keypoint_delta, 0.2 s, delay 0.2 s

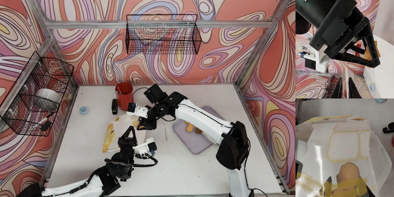R -43 698 417, -62 78 -1, 7 8 99, 43. L -75 652 369, 10 -2 99, 7 100 2, 11. Camera 890, -1 77 64, 100 1 0

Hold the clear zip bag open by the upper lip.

R500500500499499485501502515 L500500500499489500500511500
